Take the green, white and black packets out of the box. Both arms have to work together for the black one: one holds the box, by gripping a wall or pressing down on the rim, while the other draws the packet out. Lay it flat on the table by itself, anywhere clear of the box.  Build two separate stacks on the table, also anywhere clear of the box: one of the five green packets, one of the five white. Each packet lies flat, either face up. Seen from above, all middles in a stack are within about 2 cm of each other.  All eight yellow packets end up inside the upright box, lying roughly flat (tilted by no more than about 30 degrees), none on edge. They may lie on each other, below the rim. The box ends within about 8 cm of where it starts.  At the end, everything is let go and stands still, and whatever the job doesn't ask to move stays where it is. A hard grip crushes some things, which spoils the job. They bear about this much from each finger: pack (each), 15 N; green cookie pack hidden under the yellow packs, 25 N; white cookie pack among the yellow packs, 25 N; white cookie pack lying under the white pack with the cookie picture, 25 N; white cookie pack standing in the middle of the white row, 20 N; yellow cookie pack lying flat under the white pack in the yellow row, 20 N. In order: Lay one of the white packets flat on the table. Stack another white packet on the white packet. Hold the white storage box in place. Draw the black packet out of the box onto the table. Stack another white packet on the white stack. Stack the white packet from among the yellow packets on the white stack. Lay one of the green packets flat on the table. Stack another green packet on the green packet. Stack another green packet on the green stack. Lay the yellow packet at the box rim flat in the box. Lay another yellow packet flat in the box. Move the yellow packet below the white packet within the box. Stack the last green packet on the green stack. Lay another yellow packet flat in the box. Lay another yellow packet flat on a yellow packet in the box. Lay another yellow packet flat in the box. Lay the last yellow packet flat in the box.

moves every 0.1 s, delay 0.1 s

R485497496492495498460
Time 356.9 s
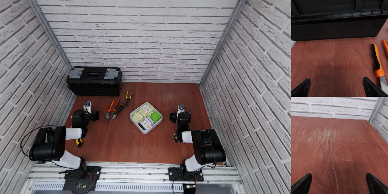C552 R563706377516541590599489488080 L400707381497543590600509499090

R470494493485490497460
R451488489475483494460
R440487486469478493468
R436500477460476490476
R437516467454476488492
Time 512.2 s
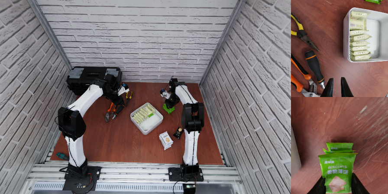C552 R547710391493599508576500565037 L460688382543589511564478426016

R498500500
hold
hold
hold
hold
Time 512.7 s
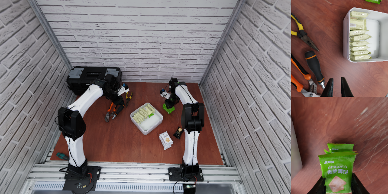C552 R546709391492599508575501566037 L460688382543589511564478426016

R500493500500500499513
R500486500500500499513
R501479500500501499508
R501473500
R488472497
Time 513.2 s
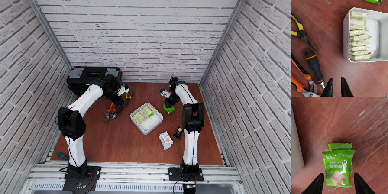C552 R546704393492599510575500566049 L460688382543589511564478426016

R476472493
R454485488497502499500
R438498485497503499500
R431509483496504498500
R431512487497506498500
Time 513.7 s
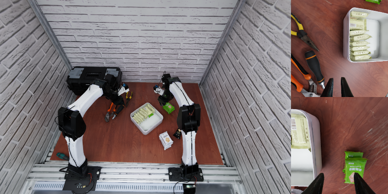C552 R527699390490599509573501568049 L460688382543589511564478426016

R440513492499508497500
R448511496500509498500
R471514499501508498500
R488517502502507498500
R500513504502506498500
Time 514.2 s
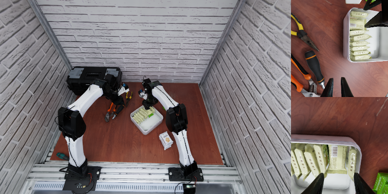C552 R505707386491599506574503567049 L460688382543589511564478426016

R505507506502506498500
R503499508503504499500
R504498507503504498500
R504498506503503498500
R504498505502503498500
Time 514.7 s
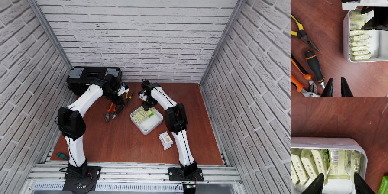C552 R505709386492599507576502565049 L460688382543589511564478426016

R503498504502502499500
R503498503
R502498503
R501498502
hold
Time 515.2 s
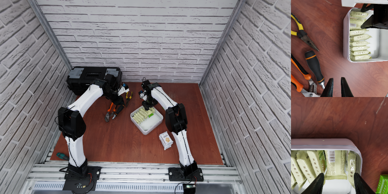C552 R506709387493599508577500564049 L460688382543589511564478426016

hold
hold
hold
hold
hold
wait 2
